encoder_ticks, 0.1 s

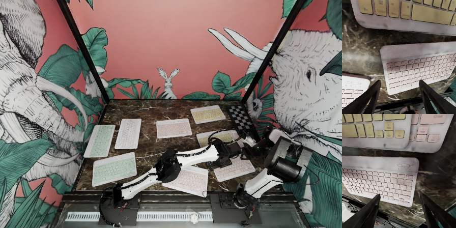R joints -32 97 59 -62 -10 -49, 222 -412 46, -4 23 -97, 24 -94 -23, 80. L joints -70 150 141 -67 -2 -86, 174 -225 43, 9 -23 -97, 24 -94 25, 78. Camera -132 60 869, 64 -1 -77, 0 -100 1
1681,3147,2723,1344,1935,1489,80,1247,3750,3649,1287,2030,1071,78

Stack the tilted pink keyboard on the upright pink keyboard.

1681,3147,2721,1349,1933,1491,80,1247,3757,3660,1281,2034,1071,78
